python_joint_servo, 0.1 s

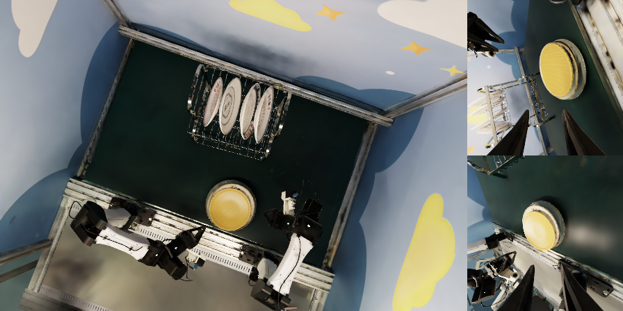R joints -10 80 72 -92 -34 -16, 205 -249 206, -3 57 -82, 3 -82 -57, 40. L joints -105 78 43 -22 -55 41, 55 -14 156, 71 -52 -47, -35 31 -88, 50. Camera 292 -72 1457, 7 3 -100, 34 -94 0
right.servo_j([-0.173, 1.401, 1.264, -1.598, -0.585, -0.285])
right.gripper.move(0.040)
left.servo_j([-1.841, 1.355, 0.747, -0.377, -0.964, 0.715])
left.gripper.move(0.050)

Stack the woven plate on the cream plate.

left.servo_j([-1.840, 1.342, 0.763, -0.435, -0.973, 0.702])
